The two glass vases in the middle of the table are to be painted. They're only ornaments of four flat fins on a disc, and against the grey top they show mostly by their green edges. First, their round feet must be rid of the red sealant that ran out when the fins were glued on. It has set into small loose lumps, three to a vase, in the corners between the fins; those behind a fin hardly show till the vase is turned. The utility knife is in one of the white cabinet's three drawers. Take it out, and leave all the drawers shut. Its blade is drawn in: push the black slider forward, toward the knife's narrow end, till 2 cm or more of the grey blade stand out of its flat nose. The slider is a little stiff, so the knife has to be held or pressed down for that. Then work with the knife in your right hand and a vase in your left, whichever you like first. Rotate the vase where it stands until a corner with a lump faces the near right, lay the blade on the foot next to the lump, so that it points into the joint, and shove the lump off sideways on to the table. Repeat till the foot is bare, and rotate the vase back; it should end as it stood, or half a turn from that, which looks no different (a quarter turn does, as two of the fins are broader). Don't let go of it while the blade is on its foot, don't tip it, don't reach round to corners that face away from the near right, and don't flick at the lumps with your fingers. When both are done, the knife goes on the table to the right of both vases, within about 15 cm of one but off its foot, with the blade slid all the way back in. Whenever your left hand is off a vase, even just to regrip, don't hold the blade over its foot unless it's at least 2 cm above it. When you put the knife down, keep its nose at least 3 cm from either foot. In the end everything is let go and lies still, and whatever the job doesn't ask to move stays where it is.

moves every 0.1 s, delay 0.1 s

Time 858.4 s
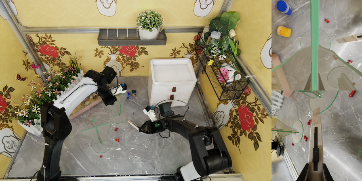C550 R513703349425565510563567540025 L472685381520597511547500412005

L511486498502509494496
L511486499502506494496
L511486499502505494496
L511486499503504494496
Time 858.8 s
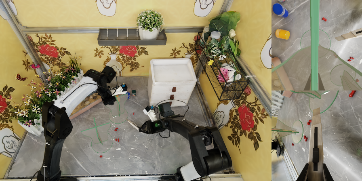C550 R513703349425565510563567540025 L472685381520598509541500409005

L510486499503503494496
L510486500503502494496
L509487500503501494496
L508487500503501495496
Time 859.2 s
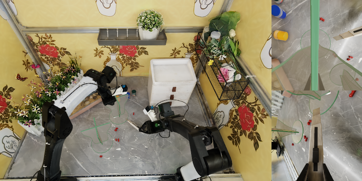C550 R513703349425565510563567540025 L472685380521597507539499408005

L507488501503500496496
L505489503504500497496
L501489505504499498496
L498490508505498499496
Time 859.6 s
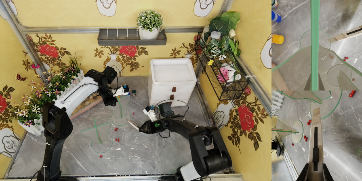C550 R513703349425565510563567540025 L475685378525597505537496407005

L496490509505498500496
L497491508505498500496
L497491507505498500496
L498492507505499500496
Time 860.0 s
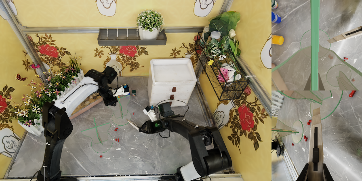C550 R513703349425565510563567540025 L475684378526597506537496407005

L498495506504499501496
L498499504
L498502502
L499502501
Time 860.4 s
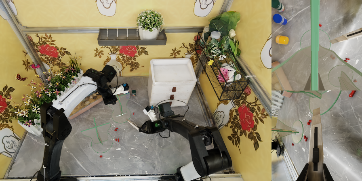C550 R513703349425565510563567540025 L475682379525596510537500407005

L500502501
hold
hold
L500502500498500503496
L499502500496500506496
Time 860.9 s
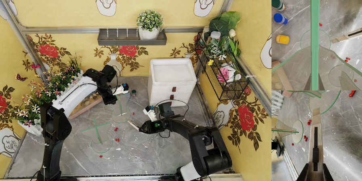C550 R513703349425565510563567540025 L475682380525596510537500407005

L499504499496500506496
L497514497494500506496
R500498504505504494490 L495522492492500506496
R501496508509509489490 L496523492492500506496
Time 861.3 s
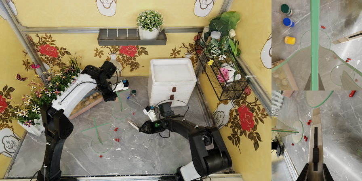C550 R513703349425565510563567539025 L475677382524596513538503408005

R502495512513513484490 L498520495494500505496
R502498513515515482490 L499519496494500504496
R506507514514518480490 L499521496495500503496
R510512515514520479490 L500518496497501502496
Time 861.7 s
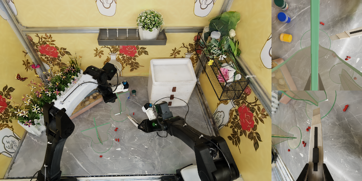C550 R511698351434571525573553542025 L474680381521597509538500408005

R512515518515521479490 L500513497
R513515521517522479490 L501509499
R513517523519522480490 L502505500
R513518524520522480490 L502505499
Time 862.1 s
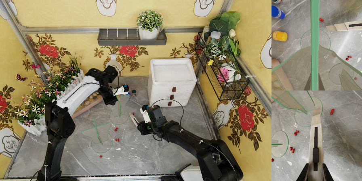C550 R511701353452577541586534537025 L474685380520598507538499408005

R514521525521523480490 L500504497
R515523526521523480490 L499503496
R515524524520521483490 L499503496
R515523523519519486490 L499503496
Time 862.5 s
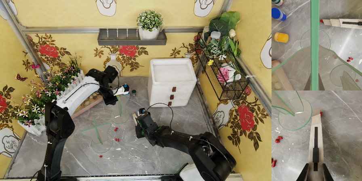C550 R512709356472578557595512529025 L474685381520598508538500408005

R514524519516516491490 L499503496499501501540
R512526515514512495490 L499503496499501501540
R510516512511509497490 L497489495502500498527
R508505509510508498490 L495476495505500494500
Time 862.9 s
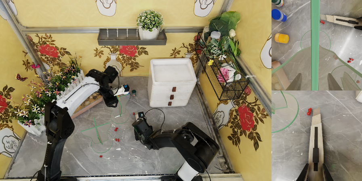C550 R513718359484575564598502522025 L474686381521597509538500408043

R508501505507506498490 L494461496508499491500
R509501503506506497490 L495451499511499488500
R510502502505506497490 L493455500511498487500
R511503502505506496490 L488463502509496487500
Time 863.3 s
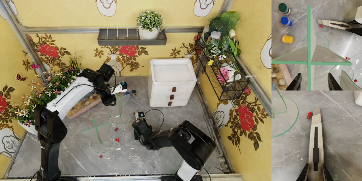C550 R513719361484572568598503520025 L474675378528594517538505408044

R510503502504505496490 L481473505507492486500
R508501503504504497490 L478477508507488484500
R505498503503503498490 L475479509507486482500
R504498502502502499490 L476476511507485481500
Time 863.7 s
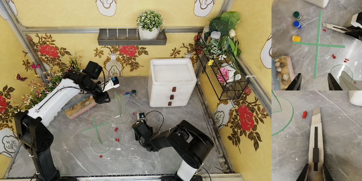C550 R515720361488570570599500517025 L466667378538589527546507412044

R502499501 L487480511506489485500
L489481511506490486500
L490485510505491487500
L487486507504491487500
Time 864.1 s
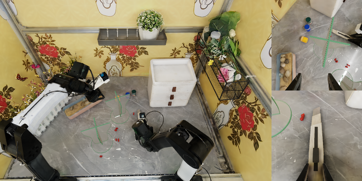C550 R515719361490569572599499515025 L460662379544581537557507418044

L490486508504492490500
L492486508504493491500
L494488507503495492500
L492491506502495492500
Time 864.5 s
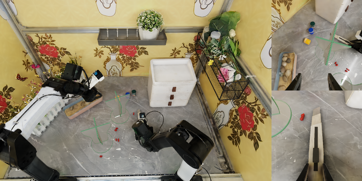C550 R515719361490569572599499515025 L457660380548576544564504423044

L491491506502495493500
L492490505503495493500
L493489505503495493500
L493490505503495493500
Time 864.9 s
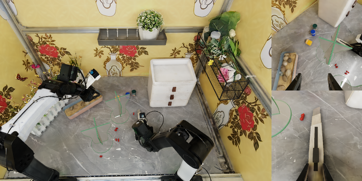C550 R515719361490569572599499515025 L454658380550572548568501426044

L495492506502496495500
L497494505502498496500
L499495505501499497500
L498496504
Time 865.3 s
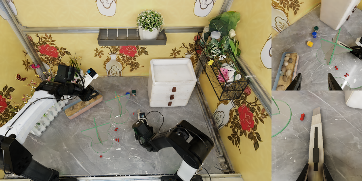C550 R515719361490569572599499515025 L453657380551570550570500428044

L498497504
L498497504
L498497504
L499498503
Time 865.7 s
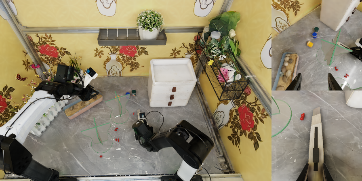C550 R515719361490569572599499515025 L453656381552569551570499429044

L500498502
hold
hold
R500500500500500500519
R500500500500500500519
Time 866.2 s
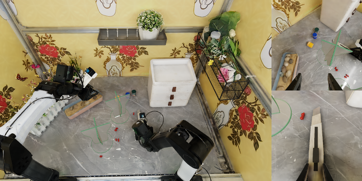C550 R515719361489569571599499515025 L452656381553568551570499429044

R500500500500500500517
hold
hold
hold
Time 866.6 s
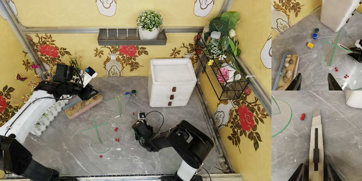C550 R515719361489569572599499515042 L452655381553568551570499429044

R500486499 L500502500
R500472499 L500502500
R500470500496509504500 L500502500
R499475502491519508500 L500502500
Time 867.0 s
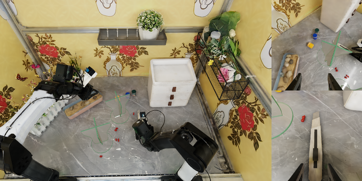C550 R516717361489569572599499515042 L452655381553568551570499429044

R502491499484529511500 L500502500
R507502494479536513500 L500502500
R511510491477540514500 L500502500
R513514488476542514500 L500502500
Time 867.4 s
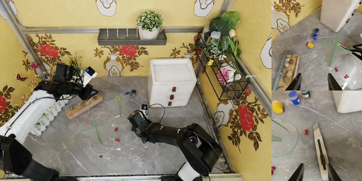C550 R512706364495574567598516490042 L452655381553568551570499429044

R513515487475543515500 L500502500
R511515487475544516500
R511516488475545517513
R510517487474545517513
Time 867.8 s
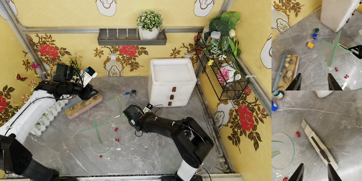C550 R512707365504585552582526450045 L452655381553568551570499429044

R509518485474544517516
R507518485474544518510
R506517484476539516515
R504516485478534513510
